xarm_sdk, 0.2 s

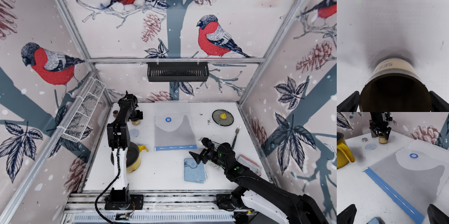R 248 -96 159, 63 70 -33, 74 -67 -1, 90. L 535 322 46, 22 4 -98, 16 -99 -1, 91. Camera -98 64 897, 64 0 -77, -1 -100 0
right.set_servo_cartesian([248.0, -95.9, 158.8, -178.8, -70.6, 46.5])
right.set_gripper_position(846)
left.set_servo_cartesian([535.3, 321.9, 45.8, -179.6, -12.8, 8.9])
left.set_gripper_position(847)

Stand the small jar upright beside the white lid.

right.set_servo_cartesian([248.1, -95.8, 159.0, -179.0, -70.5, 46.7])
right.set_gripper_position(849)
left.set_servo_cartesian([532.9, 319.9, 83.8, -180.1, -14.7, 8.6])
left.set_gripper_position(850)
